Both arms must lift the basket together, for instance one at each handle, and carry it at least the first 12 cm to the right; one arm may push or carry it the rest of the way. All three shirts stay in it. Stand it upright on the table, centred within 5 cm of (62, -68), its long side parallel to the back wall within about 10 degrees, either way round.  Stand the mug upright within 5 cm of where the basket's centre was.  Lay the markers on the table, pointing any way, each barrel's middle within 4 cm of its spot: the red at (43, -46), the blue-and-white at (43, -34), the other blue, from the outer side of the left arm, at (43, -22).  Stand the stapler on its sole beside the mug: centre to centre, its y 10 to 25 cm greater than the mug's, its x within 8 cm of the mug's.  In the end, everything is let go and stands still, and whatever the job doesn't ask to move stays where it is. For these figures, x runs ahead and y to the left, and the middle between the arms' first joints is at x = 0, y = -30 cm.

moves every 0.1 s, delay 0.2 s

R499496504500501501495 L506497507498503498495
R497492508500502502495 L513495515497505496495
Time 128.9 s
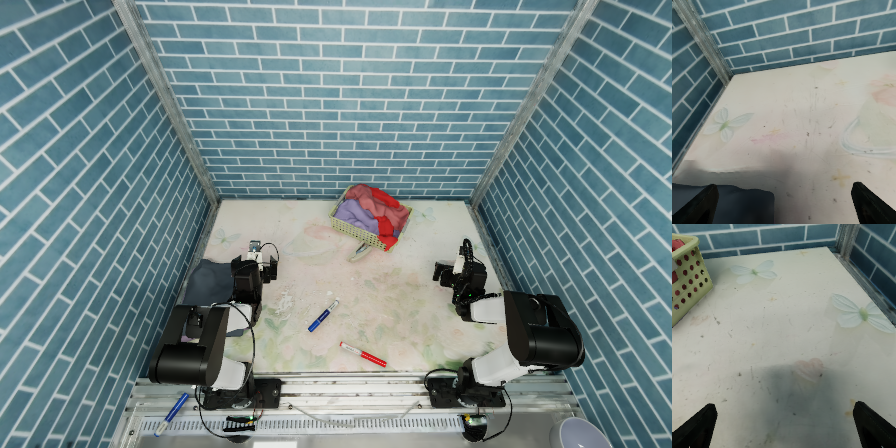C551 R601710380515549586599500483095 L432699378482536591598519512095

R495483517500505505488 L526488531493510490486
R492472526501507508490 L538482545490514485488
R487462534500510512481 L551485554485517480481
R485458535499513516486 L559493554480518477487
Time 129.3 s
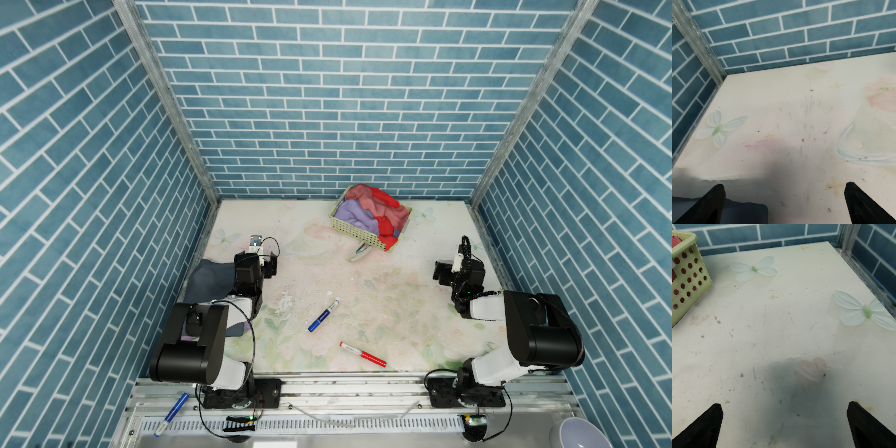C551 R599707385515551585598504481079 L438693390491541591599511504076

R479460533497516518479 L563504550475518476480
R476464530494518520486 L564510546473517475486
R471474525490518518479 L565509543475517477479
R469485522487518516486 L566507540477517479486
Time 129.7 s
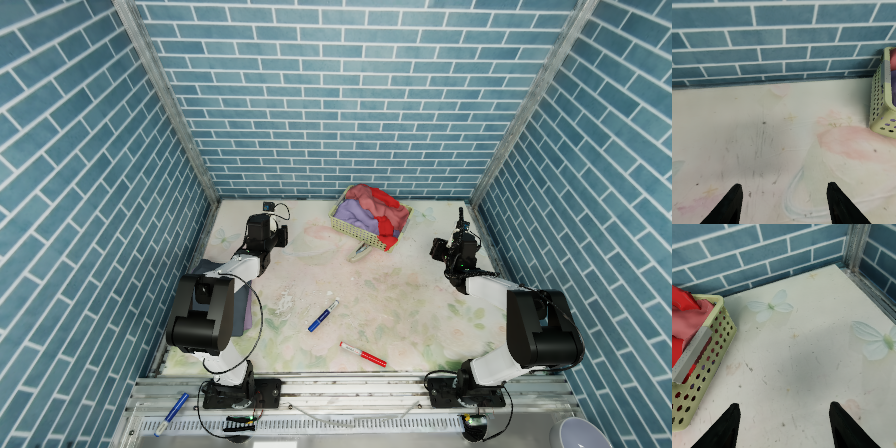C551 R590690399515551585594521471052 L454689411516554582599489489050

R466497517484516509485 L568502537482518483487
R465503514482513504492 L569497536487519487494
R468508510482510498495 L569496535494519493500
R472510508483508495500 L568496535499518498500
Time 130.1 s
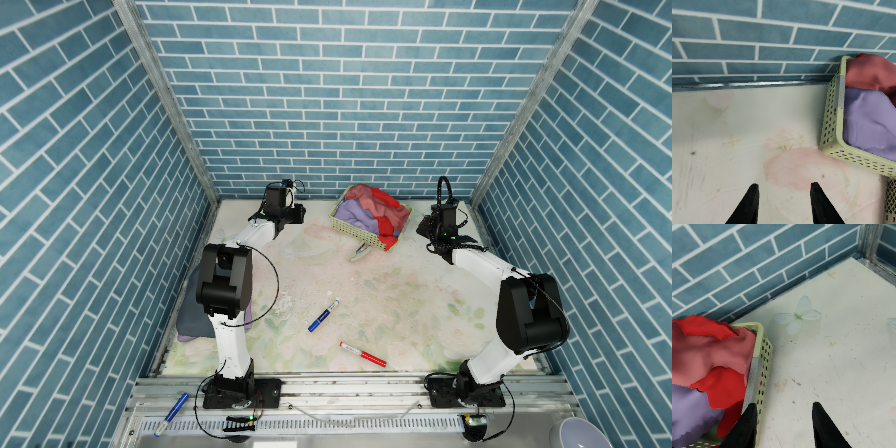C551 R575685409517562577588526460035 L474688429537560571593472476035

R479513503485506492500 L559503530502515502500
R483513502487504492500 L551507526505513505500
R490512499490503492500 L535510517504510506500
R495508499492503493500 L524509513504507506500
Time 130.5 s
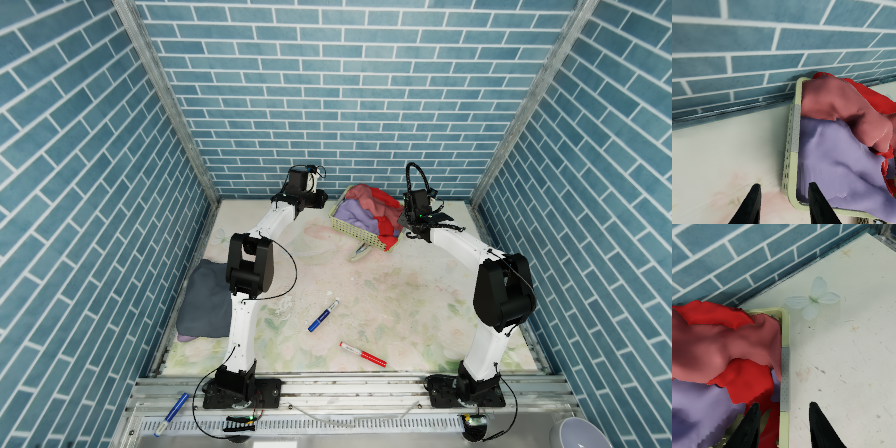C551 R566687412521570569588517456034 L491687440546557568589472464035

R500504498495503495500 L512505507503504505500
R502501498497503496500 L506501503503503504500
R504500498499503497500 L503499501502502503500
R503499499499502498500 L503498501502502502500
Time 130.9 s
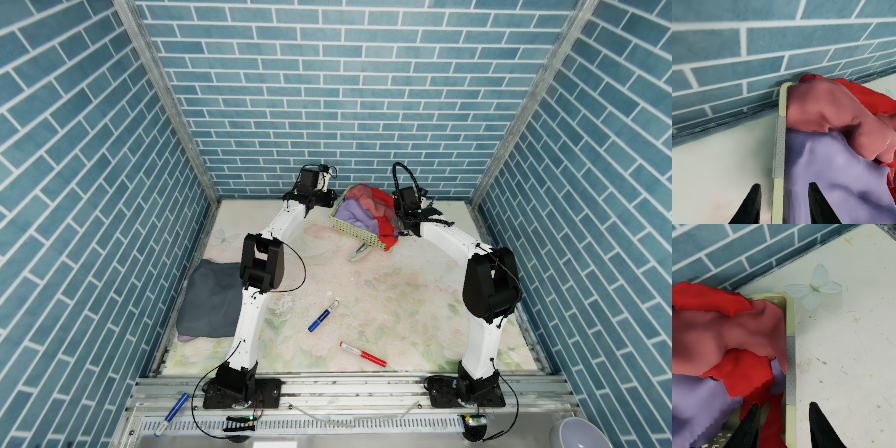C551 R564689412524573564588511455034 L496690443547558567588476459035

R502498500 L504498501502502502500
R502498500 L504498501502502501500
R501499501 L503498501
R501500501 L503501500
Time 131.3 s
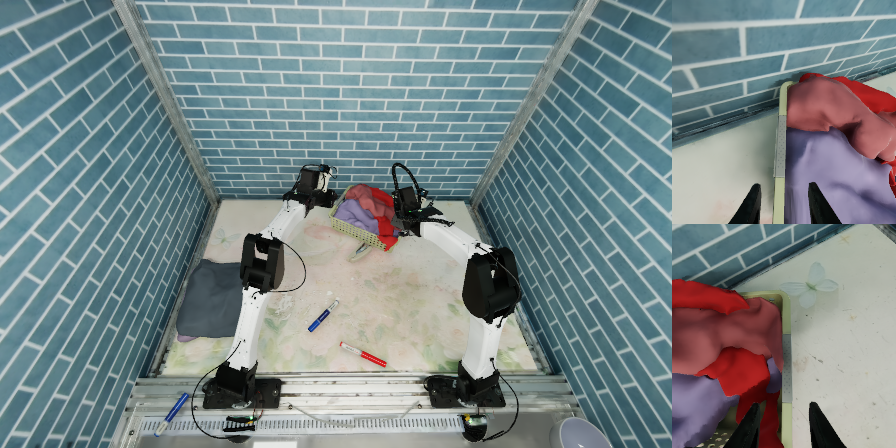C551 R564689412525573563588510454034 L496690443547557567588477458035

L502501500
L502501500
hold
hold
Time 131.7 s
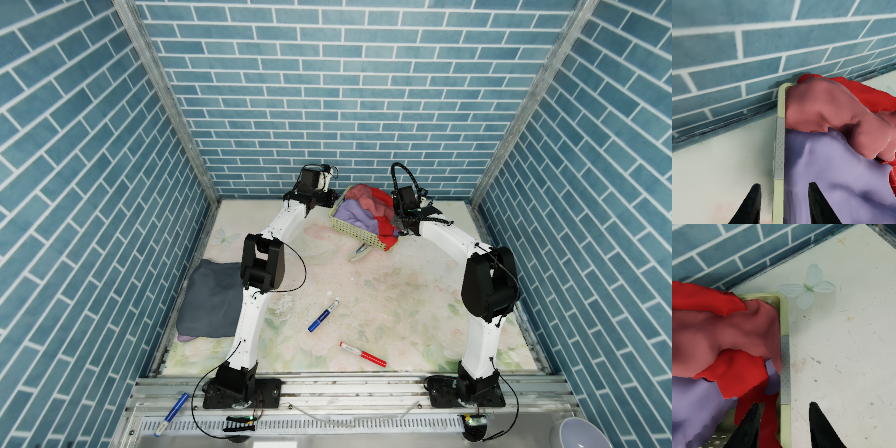C551 R565689412526573563588509453034 L496690443547558567588478457035

L500498501
L501498500
hold
hold
hold
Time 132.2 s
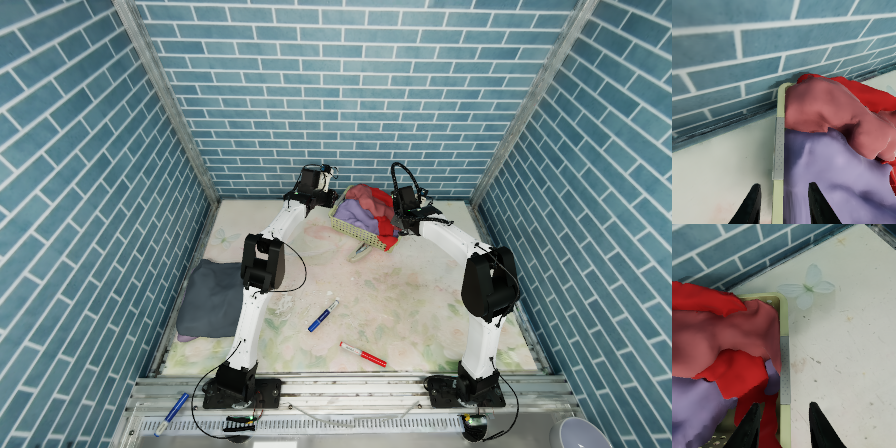C551 R565689412526573563588509453034 L496690443547557567588478457035

R501509504 L503506504502500499500
R503518508 L505514508504499498500
R504531513 L507527511505499497500
R506541515 L508541513504498497500
R506542512 L506545510502498498500
R507539508 L503540508
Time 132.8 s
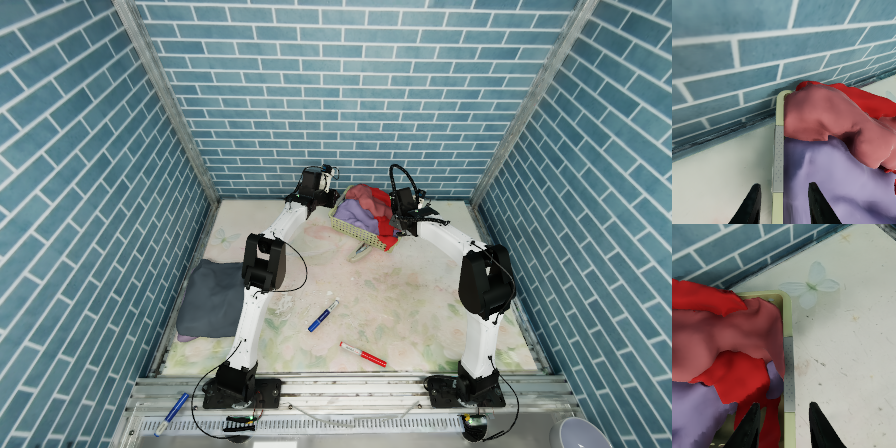C551 R564697415527573563587509452034 L499696446549553570587479455035

R505529506 L500527506
R502521505 L499516506502497498500
R502517504 L499512505501497499500
R502516503 L498516502
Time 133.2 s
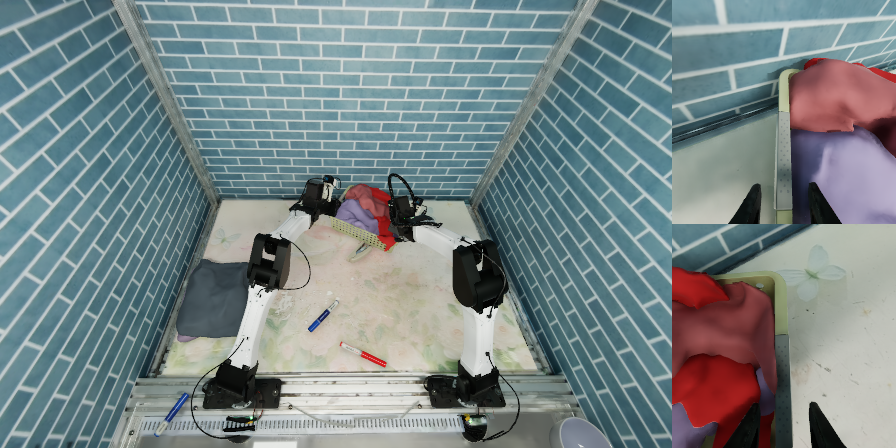C551 R566705416528573563587508452034 L500704448549552570587479455035

R503516501 L498518501
R503516499 L498518500
R503514498 L498518499497498500494
R503513498 L498518498497498500494
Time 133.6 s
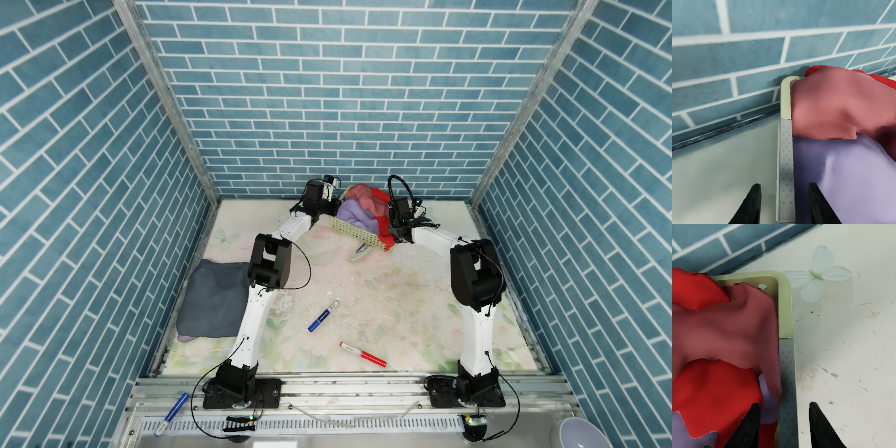C551 R565706418527572564587510452034 L500704449549549572587479455033

R503512498 L498518498496498500500
R503511497 L498517497496498500500
R503511497 L497517497496498501500
R503511497 L497517497496498501500
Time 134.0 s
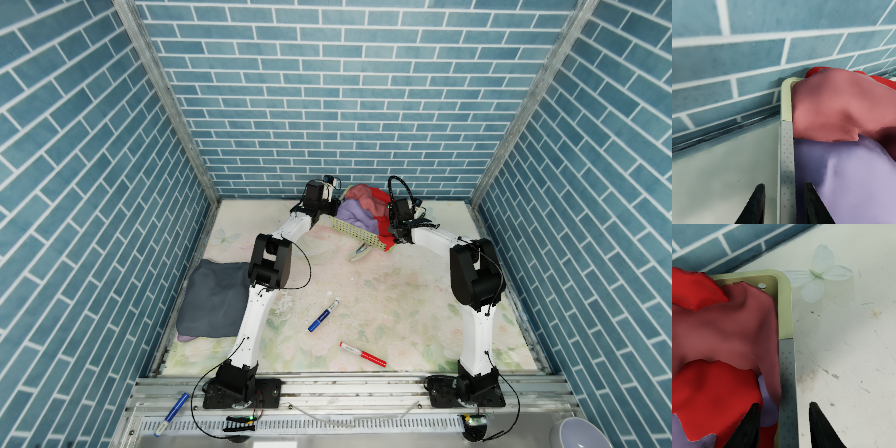C551 R565707418527572564587510452034 L500704449549549572587479455029

R502509497 L497516497496499501493
R501506498 L498516496496499501493
R499505498 L499513497497499501500
R499503498 L499509497
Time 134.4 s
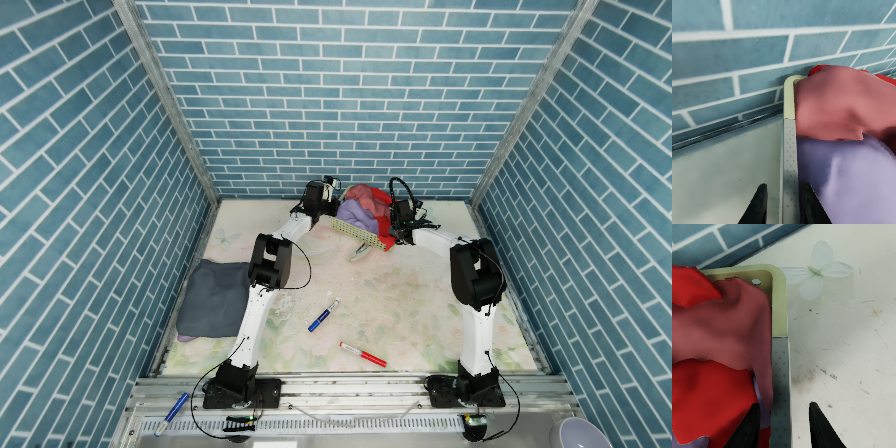C551 R566709418526572564588510453034 L500706449548549572587479456023

R500502498 L498508497497500501500
R500502498 L499508497497500501500
R500501499500500499492 L499508496497500501500
R500501499500500499492 L499508497497500501500
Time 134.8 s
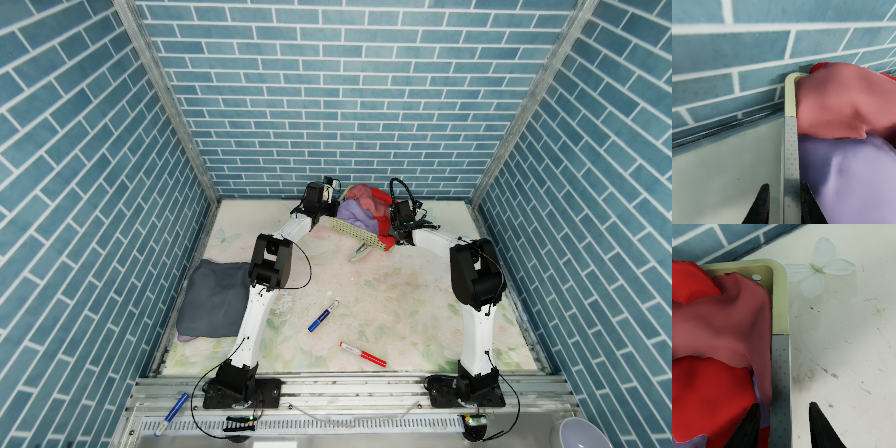C551 R566709417526573564588510453033 L500706449548549572587478456023

L499507497497500501500
L499507497
L499507497
L499507497
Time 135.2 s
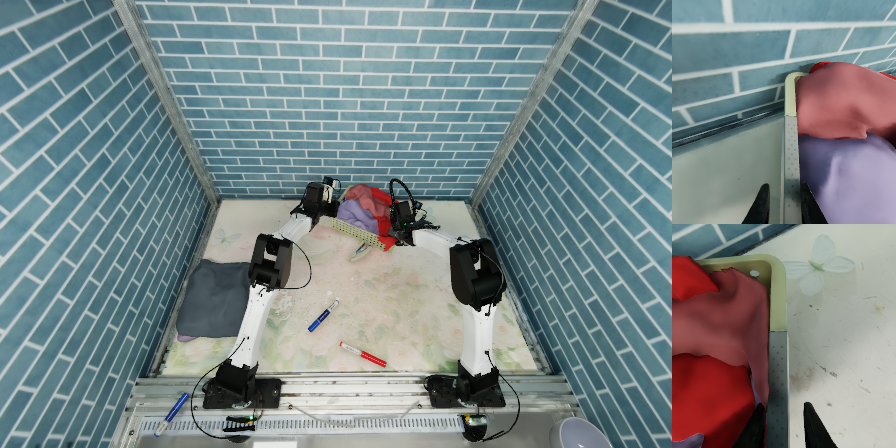C551 R566710417526573563588509454027 L500706449548549572587478456023

R501499501500501500492 L499506497
R501499501500501500492 L499506497
R501499501500501500495 L499506497
L499506497
R501498500 L499506497
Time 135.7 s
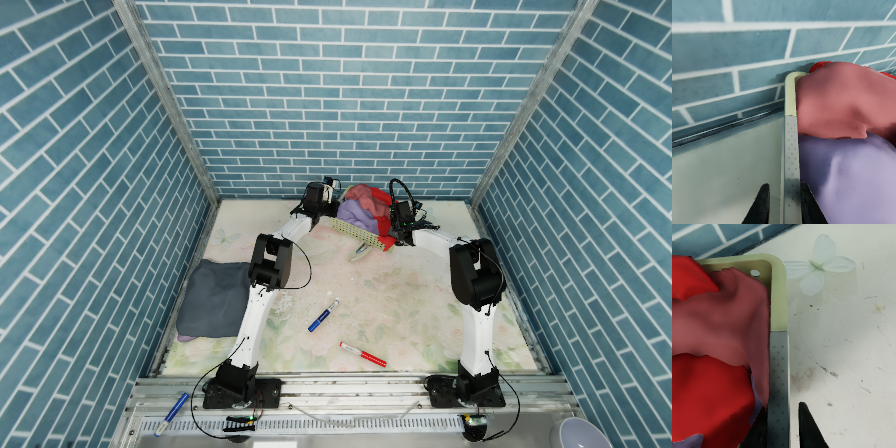C551 R566710417526573563588509454020 L500706449548549572587478456023

L499506497
R501498500500501500480 L499506497498500501477
R501498500500501500480 L499506497498500501477
R503499500500501499488 L495507499498499501488
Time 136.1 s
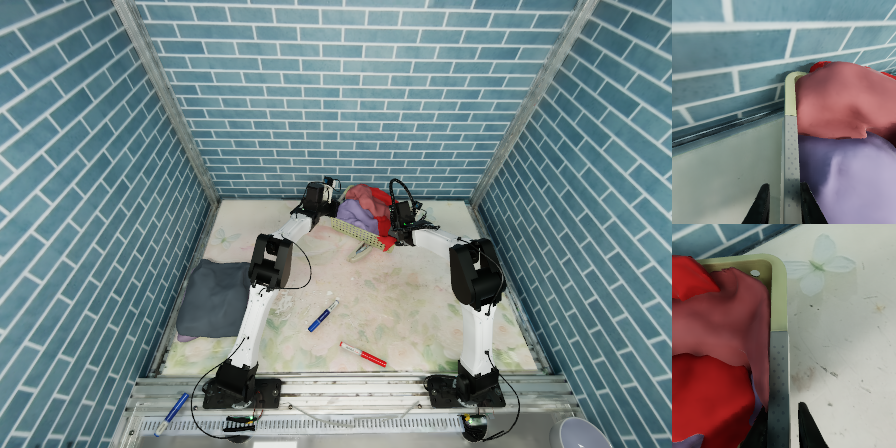C551 R565710417525573564588510454013 L501706449550549572587478455013

R503499500500501499488 L495507499498499501488
R503499500500501499488 L495507499498499501488
R503499500 L496507499498499501490
R503499500 L496507499498499501490
R503499500 L495506499498499501490
R503499500 L495507499498499501490
R502499500 L495507499498499501490
R502499500 L495506499498499501490
R502499500 L495506499498499501490
R502499500 L496507499497499501490
R502499500 L495507499498499501490
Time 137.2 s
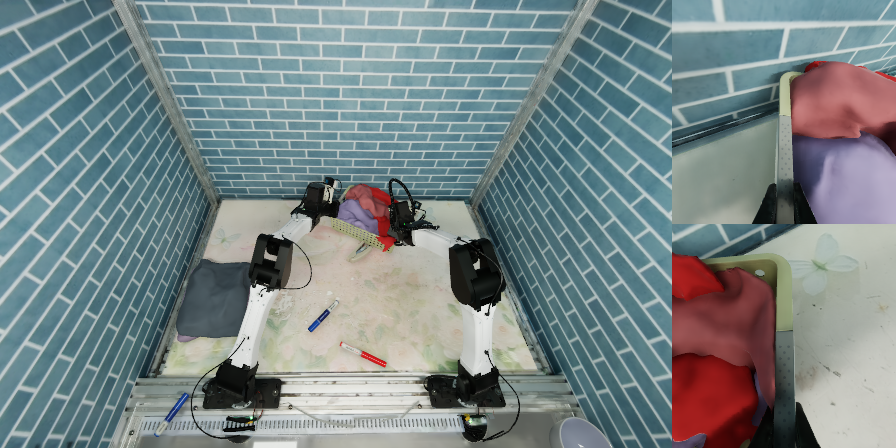C551 R566710417525573563588509454013 L501706449550549572587478455013

R502499500 L496507499498499501490
R502499500 L496507499498499501490
R502499500 L495506499498499501490
R502499500 L495506499498499501490
R502499500 L495507499498499501490
R502499500 L496507499498499501490
R502499500 L495507499498499501490
R502499500 L495507499498499501490
R502499500 L496507499498499501490
R502499500 L495506499498499501490
L496506499498499501490
L495506499498499501490
L495507499498499501490
L495507499497499501490
L495506499498499501490
L496507499498499501490
R501489499 L497494498498499501490
R501479498 L498482497498499501490
R500462496 L499463496498499501490
R499444495 L499442495
R498438495 L498436495
R497435497505499502490 L497431496
R496443502508499503490 L495433501506498500490
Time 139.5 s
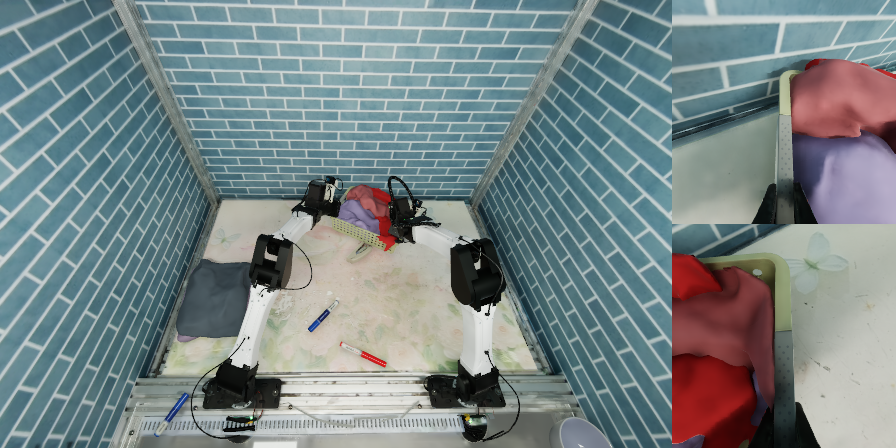C551 R567705414529577557588503452013 L503705446549557566587475457013

R494449507511499504490 L494435506510498499490
R492453510513499504490 L494435509512498498490
R492455512514499504490 L494436511514498498490
R491455513514498505490 L495436511514498498490
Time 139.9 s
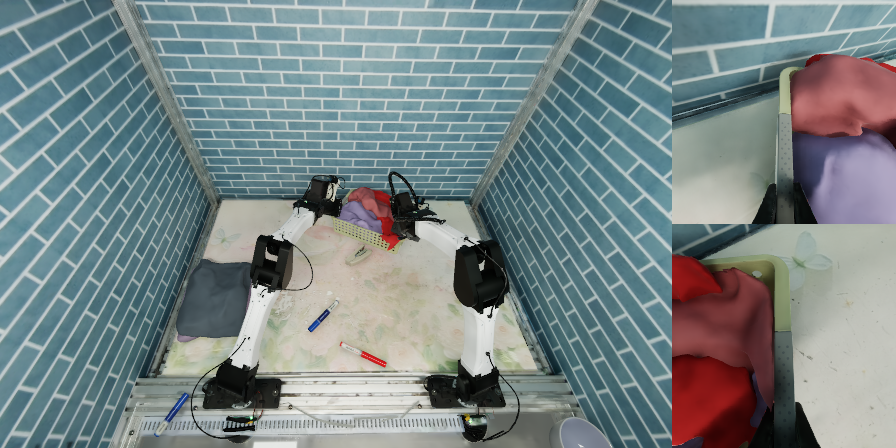C551 R568702412530579554588500452013 L503704444549561563587474458013

R491455513514498505490 L494436511514498498490
R491457513514499505490 L494438512514498498490
R491460514513499505490 L494441513515498498490
R491468514512499504490 L495449514514498497490
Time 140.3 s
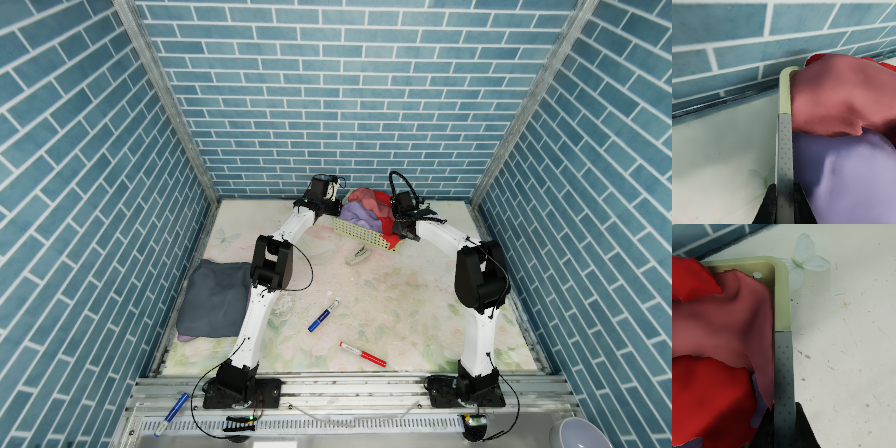C551 R568698412530578556588501452013 L503700443548561563587475458013

R492480513509499504490 L496464512511499497490
R492493510506500505490 L497480511508499498490
R493502507503500504490 L499493508505500498490
R494505504501500504490 L500498506503500498490
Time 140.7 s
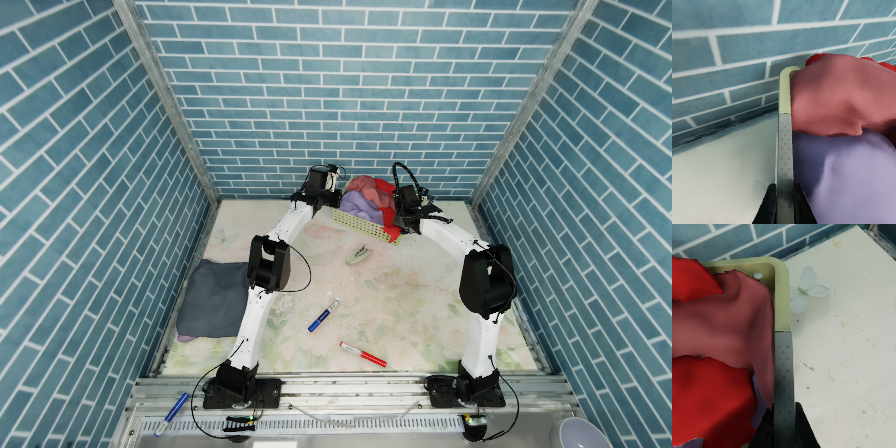C551 R567690414529572562588505453013 L502689445548555569587478456013

R495506503500500504490 L501499505503500498490
R495507502500500504490 L501500504
R496507501499500504490 L501502503
R496508499498500503490 L502504501
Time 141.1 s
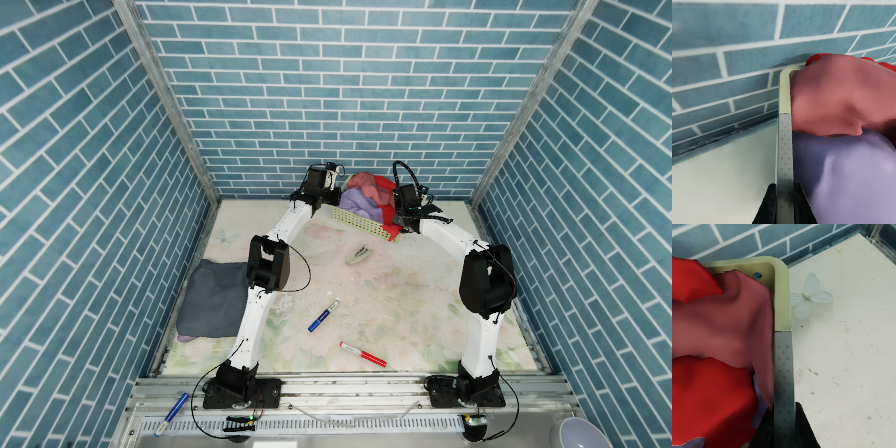C551 R567689415528571564588507453013 L502688446548553570587479456013

R497509498497499502490 L502506500
R498509498497499502490 L502506499
R498509498497499501490 L502506499
R498509498497499501490 L502505499
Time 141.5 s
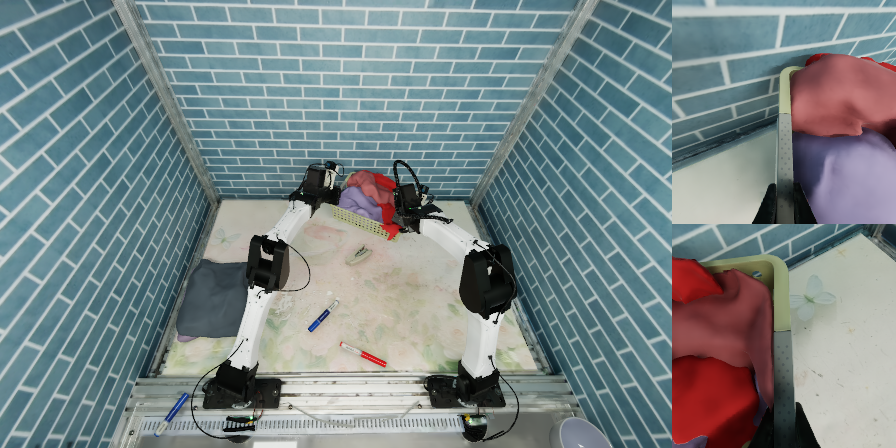C551 R566689416527571565588509453013 L502687447549551571587479455013

R498508498497499501490 L502505498
R498508498497499500490 L502505498
R498507498 L502504499
R499505498 L502501499
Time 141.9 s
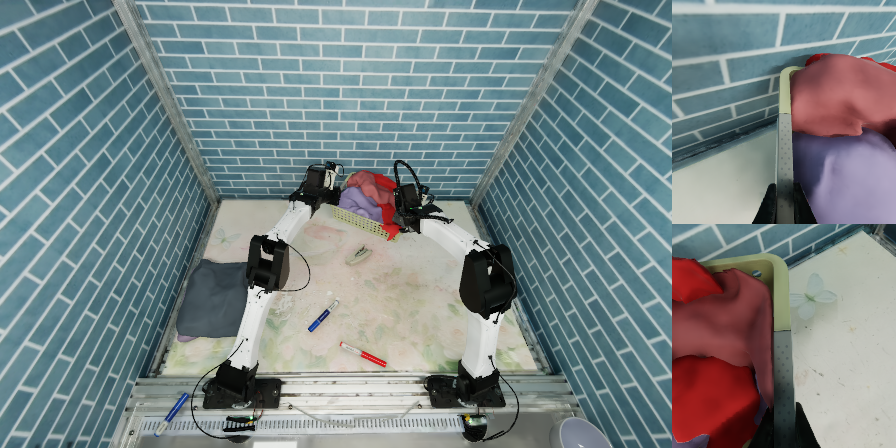C551 R566690416527572564588510453013 L502689447549552571587479455013

R499503498 L502498500
R499503498 L502498500
R500502499 L502498500
R511503500499497499490 L510499494499497499490
R522504501499494499490 L517500488499494499490
R539506502499488499490 L529502479499488499490
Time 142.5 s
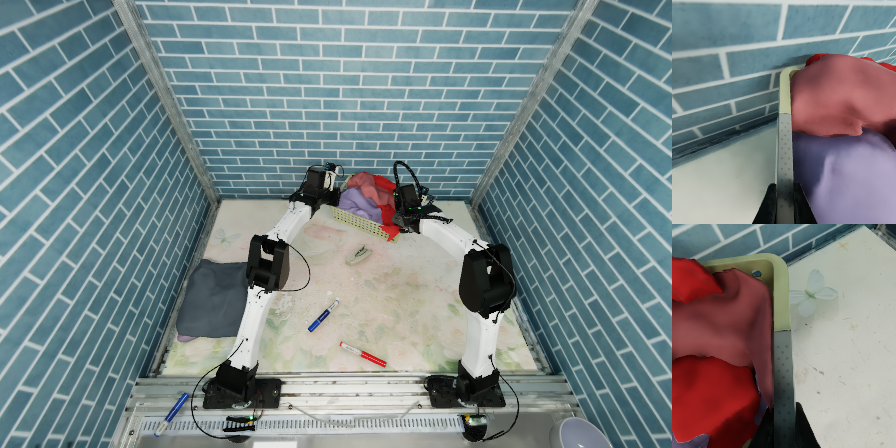C551 R566691416526572564588510453013 L502689446548552570587479456013

R551504503500484499490 L538497472501484500490
R559494506503482499490 L545485468504482500490
R562481510508481499490 L548471469508481499490
R559474514511479499490 L547464471511480500490
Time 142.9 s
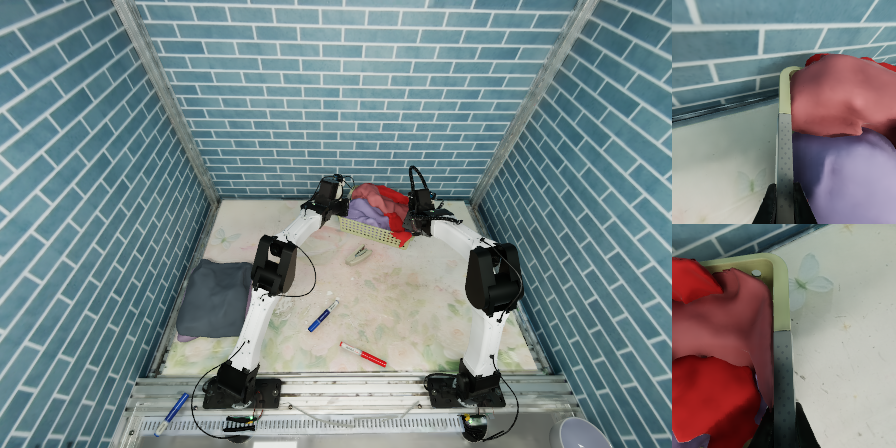C551 R580700415517579558592507463013 L512701437539560570592477469013

R555475514511479499490 L546466470510480500490
R553480513510479499490 L545472469508480501490
R551484512508479500490 L546477468506480501490
R544494512507481499490 L541490473505483501490
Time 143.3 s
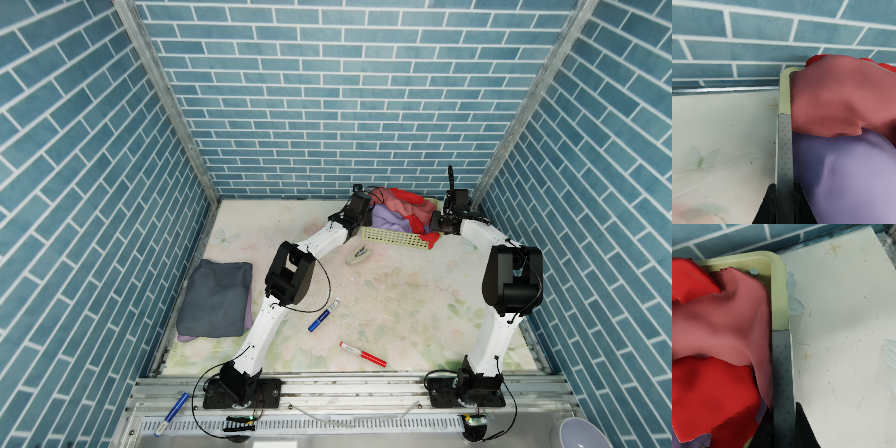C551 R602698418503577564598511483013 L530696426522555581597480488013

R538509512505482498490 L537509476503484500490
R521530506502487498490 L520530482500489501490
R509541503500491499490 L508539489498493502490
R501535501500495500490 L500534494498496502490
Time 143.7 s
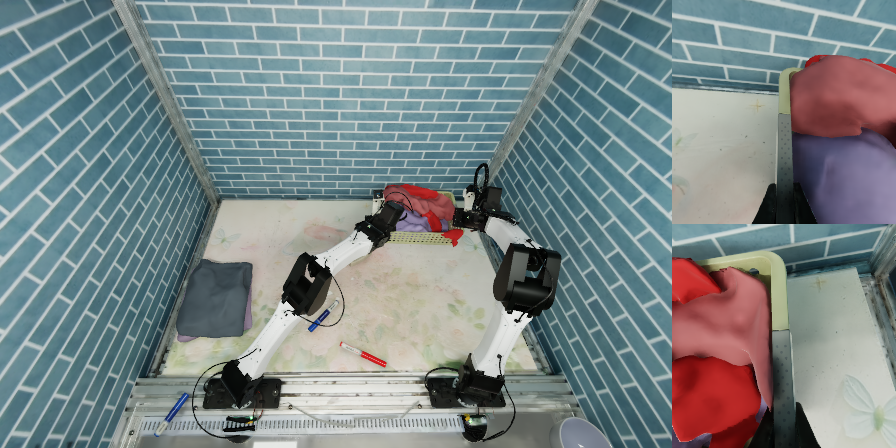C551 R614697421495573568599511496013 L542695421512550586598479499013

R499527501502496500490 L499526497
R501520501503497499490 L500520499
R501517501503497499490 L500518499
R501514501503497499490 L500516499
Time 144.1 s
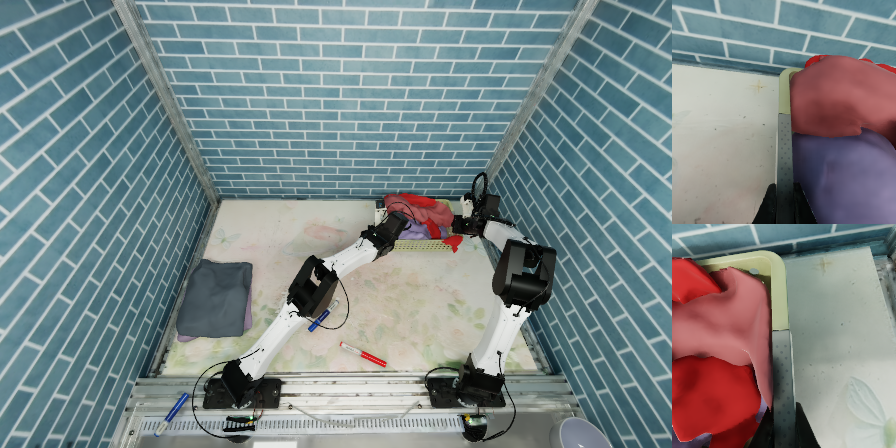C551 R614705421493575566599511497013 L542703419510552585598480501013

R500513500503497499490 L499515499
R500511500502497499490 L499513498
R500510500502497499490 L500511498
R500510499502497499490 L500510498
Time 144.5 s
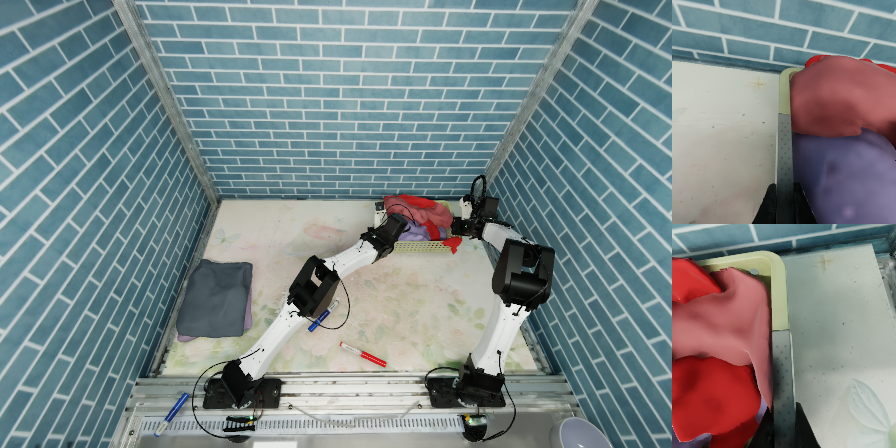C551 R614707422493574567599511497013 L542705419510551585598480501013

R501509499502497499490 L499510498
R500510499501497499490 L499510498
R500508499501497499490 L499509498
R500505499501497499490 L499506498
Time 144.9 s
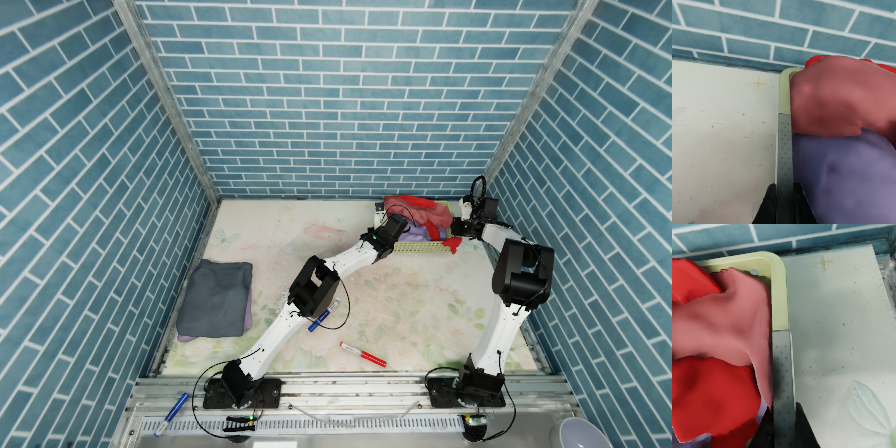C551 R614708422493574567599511498013 L542706419509551585598480501013

R500504498 L498506499
R500504498 L499506499
R499504497 L499506499
R499503497 L500506498
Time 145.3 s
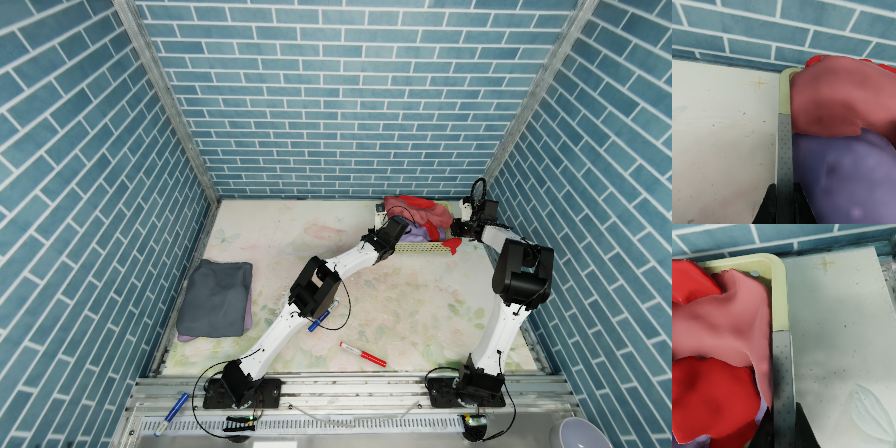C551 R614709422492572569599511499013 L542706419508550586598480502013

R499504497 L500506499
R500504497 L500506499
R500504497 L500506499
R499504497 L500506498
R499504497 L501506498
R500504497 L500506499
R499504497 L500505499
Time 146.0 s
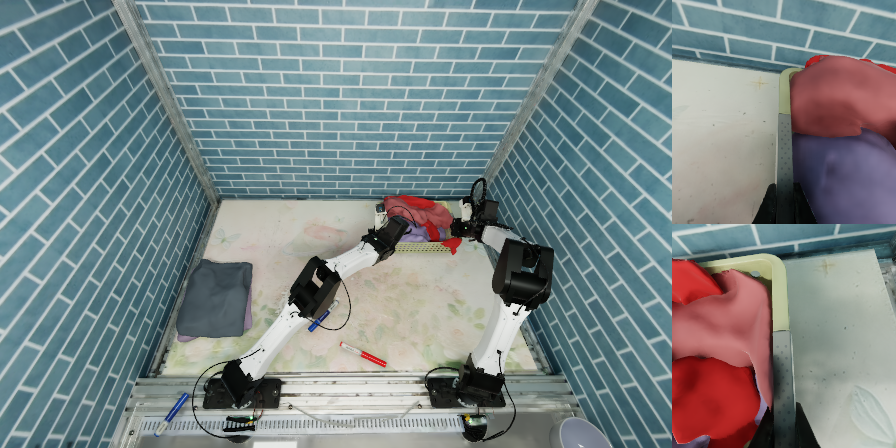C551 R614708423492572569599511500013 L542706419508550586598480503013

R499504497 L500505499
R499504497 L501505498
R499503497 L500505499
R499503497 L500505499
